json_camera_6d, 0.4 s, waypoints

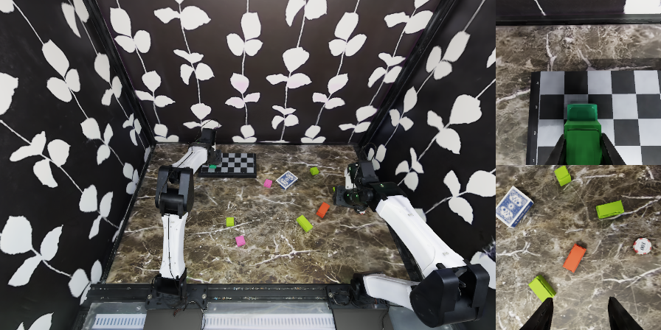R 348 126 825, 0 21 98, 98 18 -4, 52. L -170 -28 1073, 0 11 99, 100 1 0, 31. Camera 884, 2 -64 -77
{"right": {"position": [0.348, 0.126, 0.825], "rotation": [0.185, -0.962, 0.202, 0.983, 0.180, -0.043], "gripper": 0.052}, "left": {"position": [-0.170, -0.028, 1.073], "rotation": [0.009, -0.993, 0.114, 1.000, 0.009, 0.001], "gripper": 0.031}}

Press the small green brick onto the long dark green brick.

{"right": {"position": [0.348, 0.126, 0.825], "rotation": [0.185, -0.962, 0.201, 0.983, 0.180, -0.042], "gripper": 0.052}, "left": {"position": [-0.176, -0.026, 1.081], "rotation": [0.012, -0.995, 0.096, 1.000, 0.012, 0.002], "gripper": 0.017}}
